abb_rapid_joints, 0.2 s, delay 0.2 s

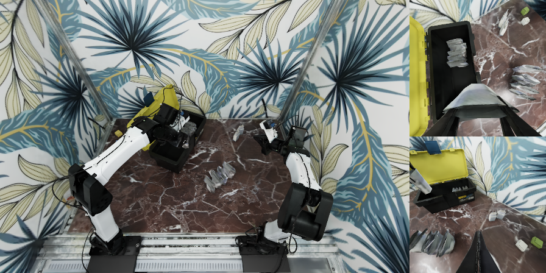R joints -20 85 61 -16 -54 -35, 401 -301 235, 69 62 -38, 67 -74 0, 0. L joints -33 104 104 -55 0 0, 393 46 242, 46 -31 -83, -56 -83 0, 57. Camera -118 -58 894, 62 -1 -78, -1 -100 0
T_ROB_R: MoveAbsJ [-20.1,84.9,60.8,-16.3,-54.2,-35.2], vmax, fine, tool0;
T_ROB_R: g_MoveTo 0.0;
T_ROB_L: MoveAbsJ [-33.5,104.3,103.7,-54.7,0.1,0.4], vmax, fine, tool0;
T_ROB_L: g_MoveTo 56.8;

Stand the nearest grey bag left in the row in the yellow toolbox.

T_ROB_L: MoveAbsJ [-28.4,112.7,115.3,-59.4,0.3,0.3], vmax, fine, tool0;
T_ROB_L: g_MoveTo 40.3;
